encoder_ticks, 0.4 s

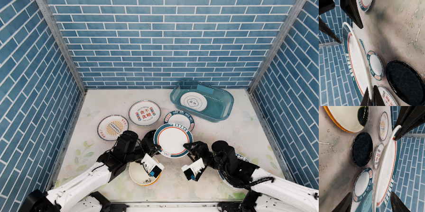R joints 46 55 23 5 -3 -92, 220 -67 154, 58 67 -46, 30 35 89, 55. L joints -34 60 28 1 23 103, 230 67 158, 43 -76 -49, -23 43 -87, 5. Camera -127 67 878, 64 -1 -77, -1 -100 0
2576,2675,2313,2100,2011,1003,55,1659,2735,2370,2057,2307,3221,5

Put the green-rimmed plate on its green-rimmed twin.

2579,2682,2312,2119,2019,1006,56,1659,2735,2370,2057,2307,3221,0
